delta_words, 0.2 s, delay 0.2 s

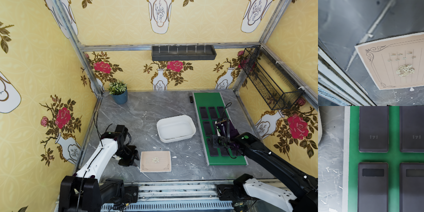R 311 742 363, 0 87 49, 100 0 0, 61. L -135 773 255, 41 90 -11, 26 0 97, 29. Camera 871, -1 77 64, 100 2 0

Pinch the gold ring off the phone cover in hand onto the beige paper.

R right 2 up 20 near 2 tipaway 0 open 1 L left 1 up 1 away 1 tipaway 0 open 1
